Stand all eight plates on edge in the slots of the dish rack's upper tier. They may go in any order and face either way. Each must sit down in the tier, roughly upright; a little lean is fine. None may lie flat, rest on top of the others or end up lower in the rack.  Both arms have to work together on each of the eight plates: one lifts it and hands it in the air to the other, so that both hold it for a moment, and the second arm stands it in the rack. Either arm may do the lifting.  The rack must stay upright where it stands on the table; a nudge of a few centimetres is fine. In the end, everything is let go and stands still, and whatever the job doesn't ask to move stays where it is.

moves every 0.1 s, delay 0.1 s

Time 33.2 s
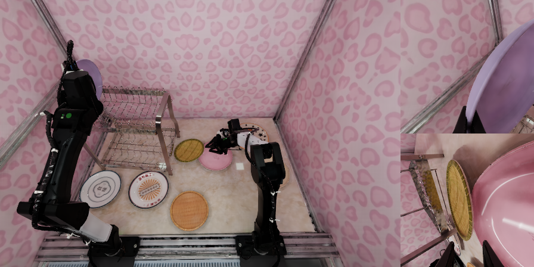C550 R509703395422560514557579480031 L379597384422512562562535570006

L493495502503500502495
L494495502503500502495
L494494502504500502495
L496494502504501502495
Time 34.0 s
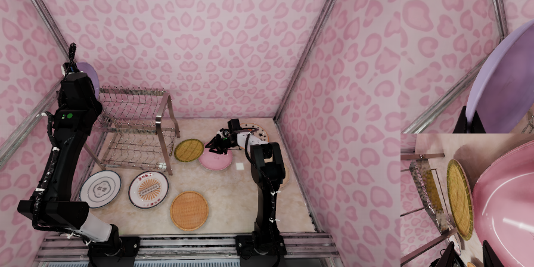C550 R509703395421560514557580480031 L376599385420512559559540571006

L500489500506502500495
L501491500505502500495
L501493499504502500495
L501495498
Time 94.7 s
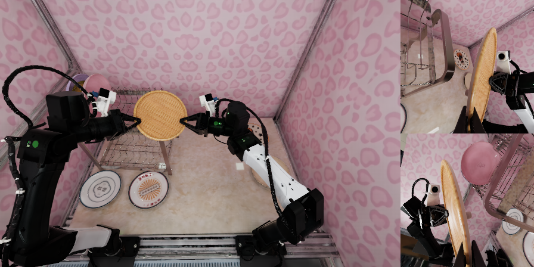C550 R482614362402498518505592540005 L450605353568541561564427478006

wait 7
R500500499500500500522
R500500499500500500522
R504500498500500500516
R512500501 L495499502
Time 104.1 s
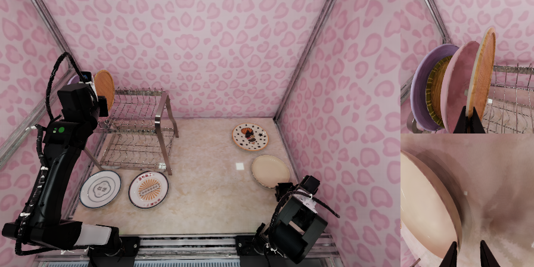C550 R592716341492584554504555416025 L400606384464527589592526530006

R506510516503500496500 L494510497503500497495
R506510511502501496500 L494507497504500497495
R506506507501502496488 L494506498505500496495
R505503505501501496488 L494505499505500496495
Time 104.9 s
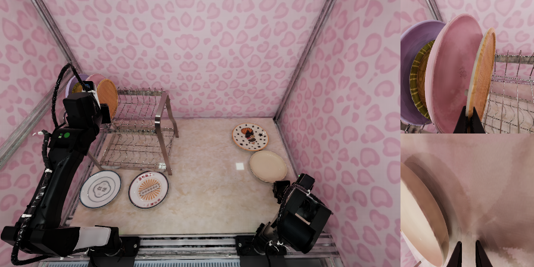C550 R592720345493582557504557418014 L399616384466531589593521529006

R505500503501500497500 L494502497504499496495
R503500502 L495501498504500496495
L495501497504500496495
R500501500500500499486 L495500498503500497495
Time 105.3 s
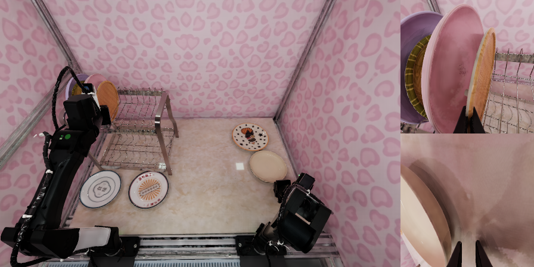C550 R594720346495582558505558419014 L398618384466532589594518529006

R499501499500500500486 L496499498503499498495
L496499498
L496499498
L497499498
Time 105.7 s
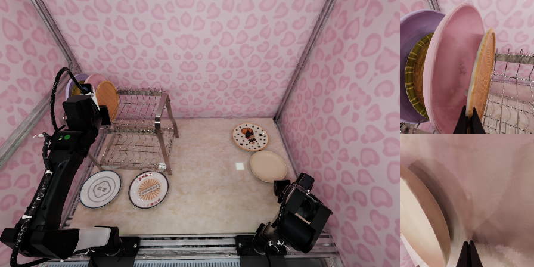C550 R594720346496582557506558418000 L398618384467532589594516529006

L497499498
L497498498
L497498498
L497498499
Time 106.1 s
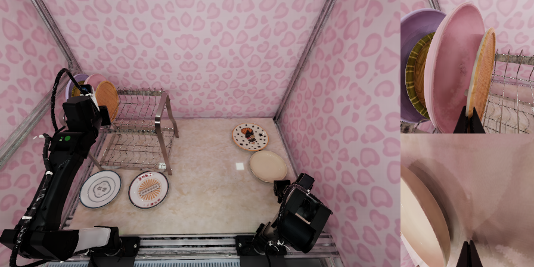C550 R594720346496582557506558418000 L397618384467531589594515530006

L499498499
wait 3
R500499500
R500498500
R500495498
R500492496
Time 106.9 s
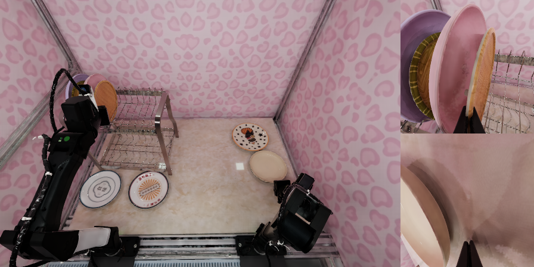C550 R594720346496582557505558418000 L397618383466530589594515531006

R500487492
R500483490
R500478488
R499473489
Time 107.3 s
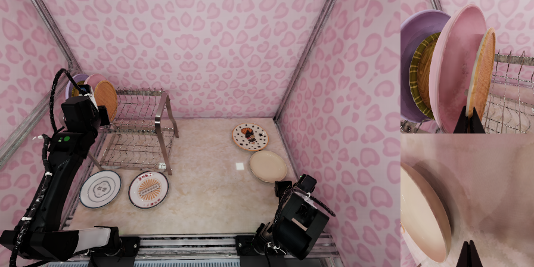C550 R594717343497582558504558418000 L397618383466530589594515531006

R500467490500497500526
R499463490499497500526
R497466490499497501518
R496469489498497502500
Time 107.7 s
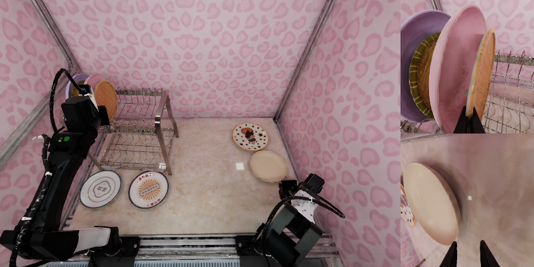C550 R595707341498581559505559419025 L397618383466530589594515531006

R495486491498497503500
R495500495498497502500
R495510499499497502500
R496513501
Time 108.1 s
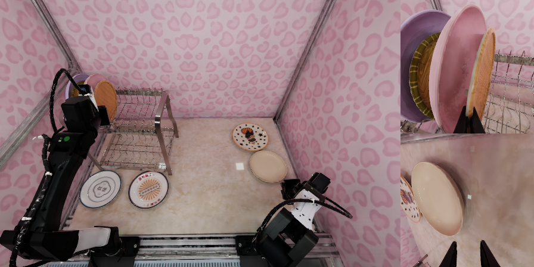C550 R595702339497582558505558419025 L397618383466530589594515531006

R498514502
R500510504
R502507505
R502507505
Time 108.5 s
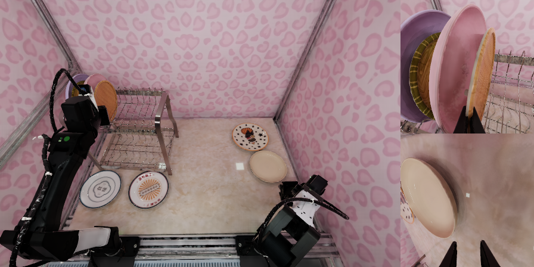C550 R594707338495583556504556418025 L397618383466530589594515531006

R501508505
R500507505
R500504505
R501501505
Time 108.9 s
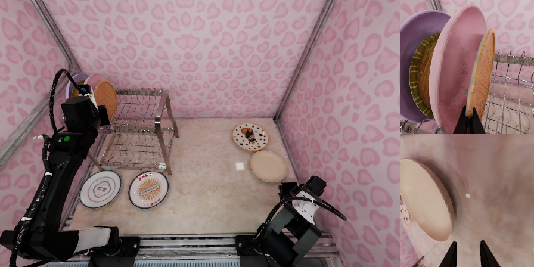C550 R594709338495582557504557418025 L397618383466530589594515531006

R501500504
R500501503
R499500503
R499500502
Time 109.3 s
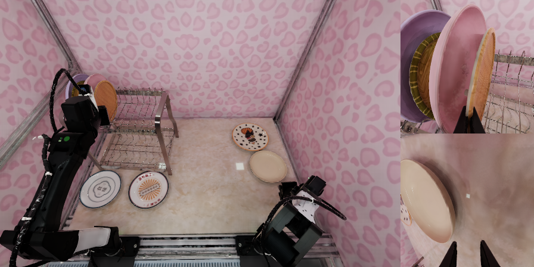C550 R594709339496582557505557418025 L397618383466530589594515531006

hold
hold
hold
hold
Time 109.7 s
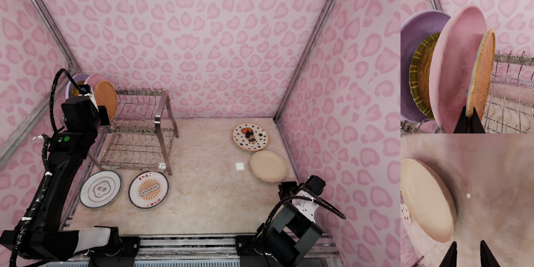C550 R594709339495582558506558419025 L397618383466530589594515531006

R499497505
R498494510
R497490519
R500485526
R504492524500504497500
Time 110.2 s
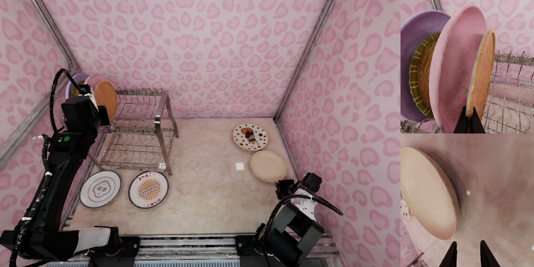C550 R591709342491582557507557418025 L397618383466530589594515531006

R508502517500505497500
R510513511500506497500
R509519509500505498500
R507520510500504498500
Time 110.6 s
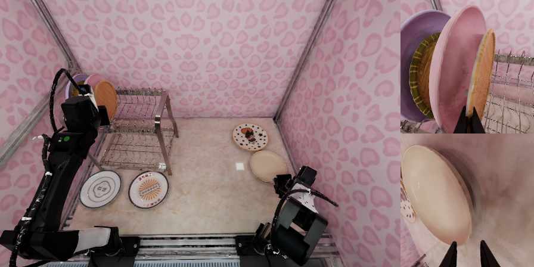C550 R591709348492581557507558419025 L397618383466530589594515531006

R507516511500504497500
R508511512501503496500
R508508511501503496500
R508507508500504497500
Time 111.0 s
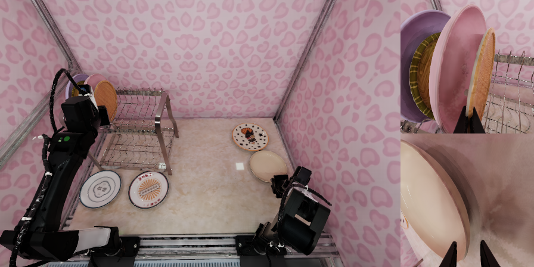C550 R590716351492582557507557418025 L397618383466530589594515531006

R507507507500504497500
R506507506500504497500
R506506503499503498500
R506505503499503498500
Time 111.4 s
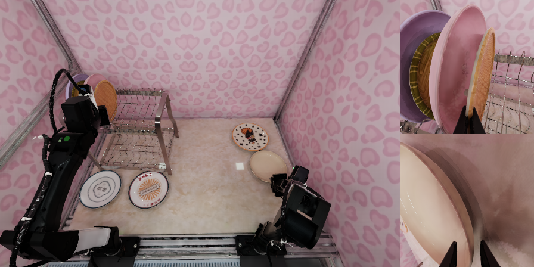C550 R591718353493581558507558419025 L397618383466530589594515531006

R506505503499503498500
R506503503499503498488
R506503502499503498488
R506501501499503498493
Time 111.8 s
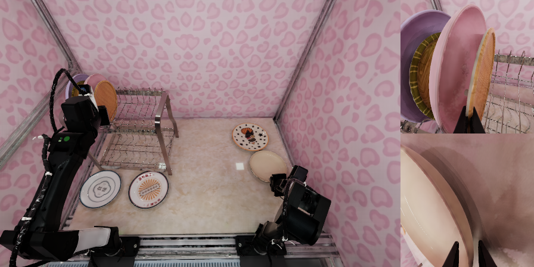C550 R591719354493582557507558419021 L397618383466530589594515531006

R506501501500503498500
R505501500499503498486
R505501500499503498486
R503501499499502498494
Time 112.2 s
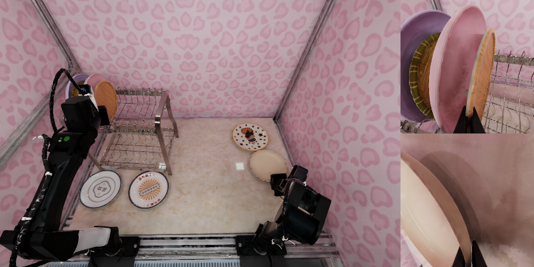C550 R591720354494582558506558419006 L397618383466530589594515531006

R503500500500501499494
R502500500500501499494
hold
hold
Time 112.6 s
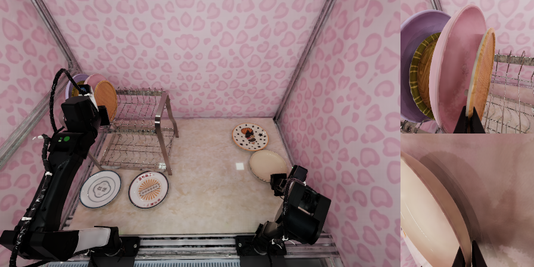C550 R592720354495582557505558418006 L397618383466530589594515531006

hold
hold
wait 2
R500494499 L500500500500500500514
R500487499 L500500499500500500511
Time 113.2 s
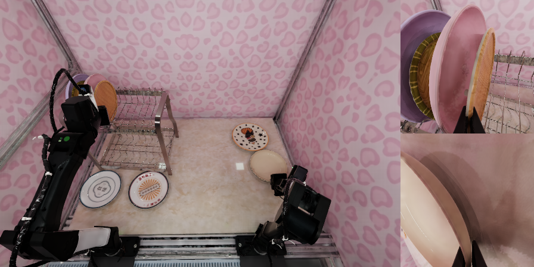C550 R592720354495582558505558419006 L397618383466530589594515531006

R500473499 L501500496500500500509
R500459500 L502505493497500500500
R501462504 L502510495495500500500
R498458504502498501494 L504510487494500500500
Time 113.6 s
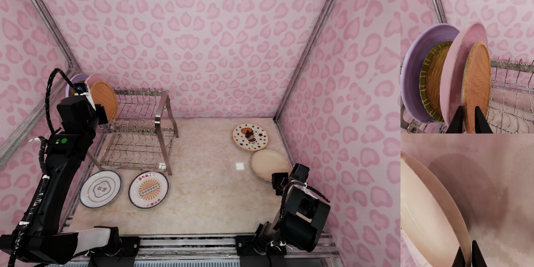C550 R593714354498582557505557418006 L397613382466525591594513532017

R494460501500497502495 L507509478493500500500
R493464500500497502494 L507510477493500500500
R486461505505492501494 L509509471492501499500
R478462507507488501495 L512511468491501498500
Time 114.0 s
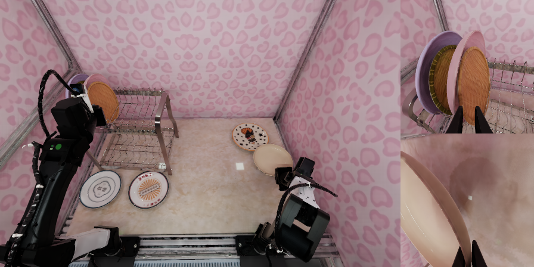C550 R593704354498582557506557418006 L399609376467522592594512531017

R478469506507488501494 L511516476489501499500
R472466511510485501495 L520519480488502497514
R468465514513482501495 L528522485487503495514
R470467514513482501494 L528526490486504495507
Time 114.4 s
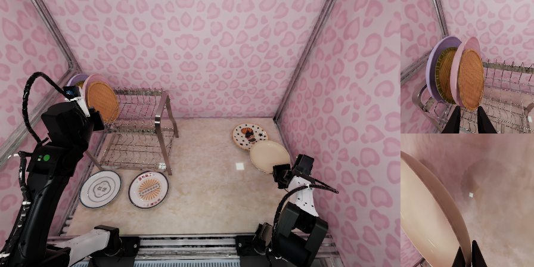C550 R587698355493580559513560421006 L404604368472521593596508527026

R469464516515481501495 L529528490485503495500
R468462516516480500495 L531531491485503495500
R469463516515481500495 L530532493485503496500
R467459517516480500495 L531534492485502497500
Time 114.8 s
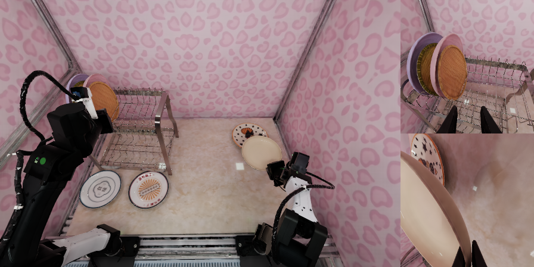C550 R580694357485576563522565428006 L414603364480525595598502520030

R467457518518479500495 L532534490485501497500
R469460516517481500495 L530532491485501498500
R468458516518480500495 L529533491485501499500
R466456517519479499495 L530534490485500499500
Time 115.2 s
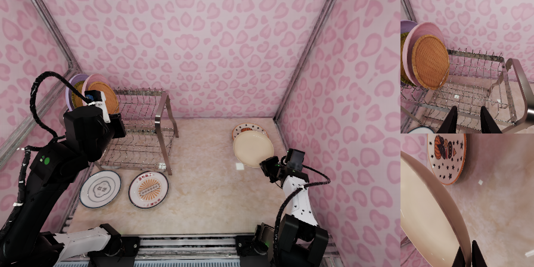C550 R571688361474570566533571438006 L427605360490531595599495512030

R470456517519481499495 L527534490486500500500
R468454518520480499495 L530535491486500501500
R467453517521479500495 L530535491486500501500
R469455516520480500495 L527533492487500502500
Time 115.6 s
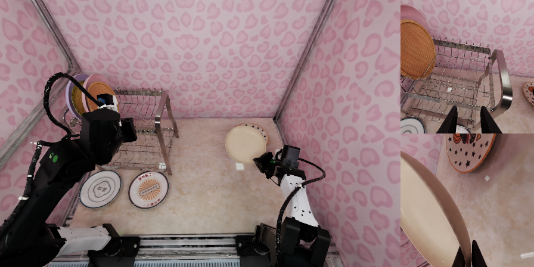C550 R562682364463563568543576452006 L439608357498537593599488507030

R468454516520479500495 L529535492487500502500
R466455516520479500495 L530536492487500502500
R469459515518480500495 L527533493488500502500
R467458514519479500495 L529534495488500503500
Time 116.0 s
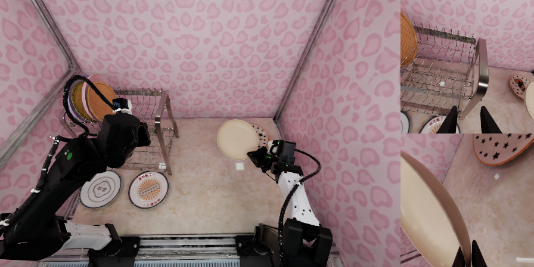C550 R554675368453556568550581469006 L451612354505542590598482503030

R466457514519479500495 L530535496488500503500
R468459512518480501495 L528533496489500503500
R467457512519479501495 L530536498488500503500
R466456512520479501495 L533536499488500503500
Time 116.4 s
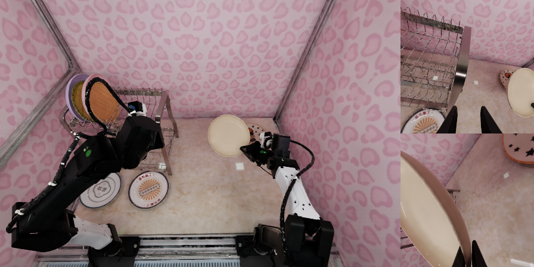C550 R545669371443550565554583485006 L462616354510547588597476502030

R468459511519480501495 L530534499488501503500
R467457510519479501495 L533537500487502503500
R467457509519479501495 L533538502487502503500
R469460508518480501495 L530535502488502503500
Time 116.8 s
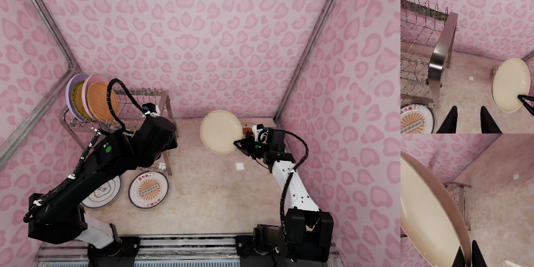C550 R537663375433544560556583501006 L472619355514550585595470502030

R475465504516483502495 L528536503488502504500
R482470502513487502495 L524534503489502504500
R486473501511489502495 L522531503490501504500
R487474501511490502495 L519530503490501505500
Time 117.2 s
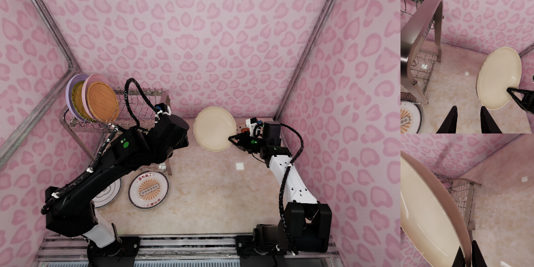C550 R532658377427539556555582514006 L481623357518554582594466502030

R488475500510491502495 L516529502491501506500
R490477500509492502495 L511529500492501507500
R491477500509492502495 L507530499492501508500
R492478499509493502495 L507528500492501508500
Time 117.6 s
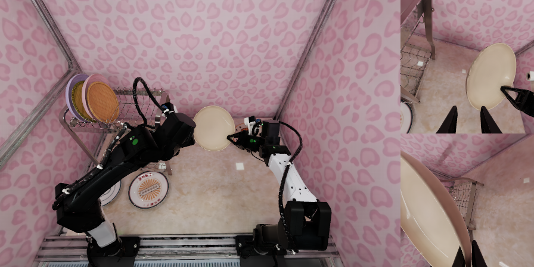C550 R530657378426538555555582517006 L486624359520555581593463502030

R492479499508493502495 L509528501492501507500
R492479498508493502495 L509529502492501508500
R493479498508493502495 L508531502492500508500
R494482498507494502495 L505529501492500508500
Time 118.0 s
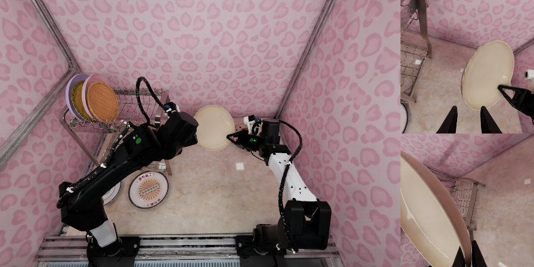C550 R529656378425537554554581520006 L488625359522556580592461502030

R495488499504496502495 L502528500493500509500
R497494499502498501495 L500527499493500509500
R499498499 L499527499493500509500
L499527499493500509500
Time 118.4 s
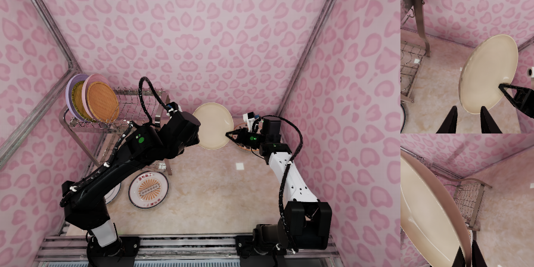C550 R528652378422533553552581526006 L490625360522556579592461502030

L499527498493500509500
L499525498494500509500
L497519498495500508500
L496512498497500505500
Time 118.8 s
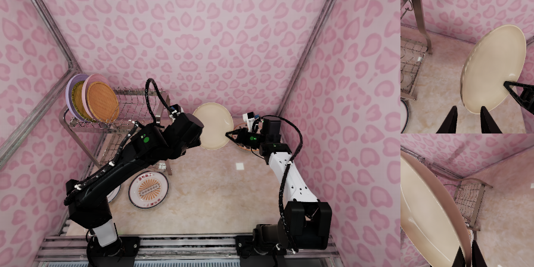C550 R528652377421533552552581527006 L490630360520560577594465503030

L497506498498500503500
L498502499
hold
hold
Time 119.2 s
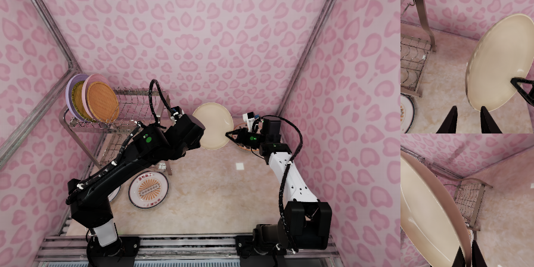C550 R528652377421533552552581527006 L490632359518563576595469504030

hold
hold
L501500501501500498500
L501501503502499497500
L501503505503499494500
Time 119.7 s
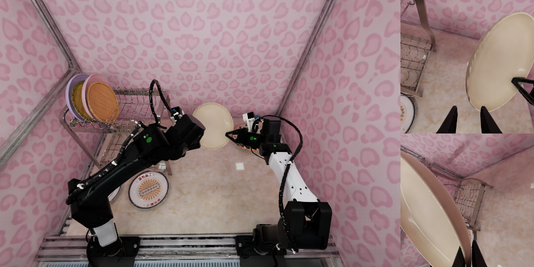C550 R528652377421533552552581527006 L490633359517564575595470504030

L499498507504498490500
L498492510506498487500
L500489514507497485500
L503491517507498487500
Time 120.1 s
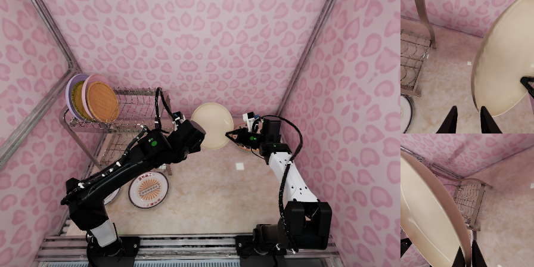C550 R528652377421533552552581527006 L490639361518563575594468505030

L505493518506499490500
L506493517505499492500
L504491513504500493500
L504493512503501495500
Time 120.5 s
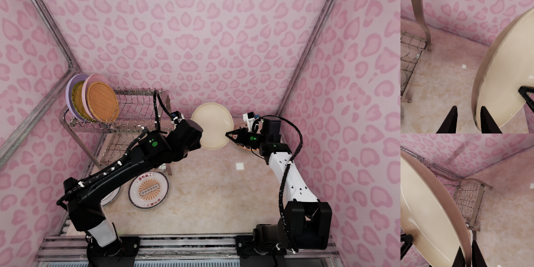C550 R528652378422533553552581527006 L490641365520560577592461506030

L504498511502501497500
L504500511
L504502511
L504504509
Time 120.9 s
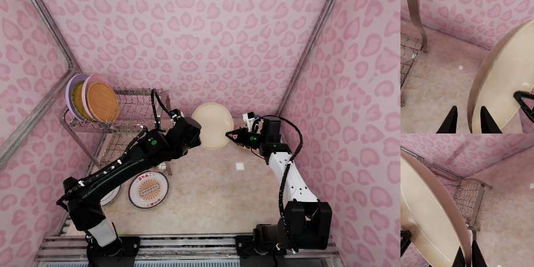C550 R528652378422533553552581527006 L491639367522558578590457506030

L504504508
L503503508
L503502507
L502501507
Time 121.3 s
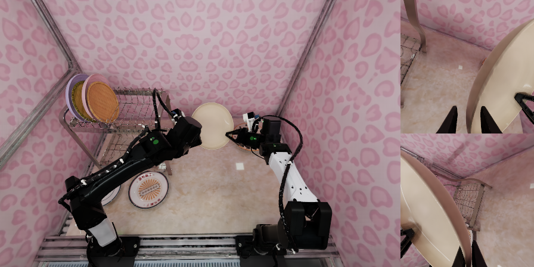C550 R528652378422533553552581527006 L492640369523558578590457506030

L502501505
L502501505
L502501505502500501470
L501501505502500501470
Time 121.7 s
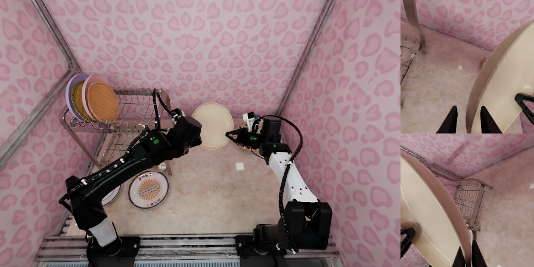C550 R528652377422533553552581527006 L492641369523558578590457506030

L501501504501500501489
L501501503501500500495
L501500503501500500495
L501500502501500500495
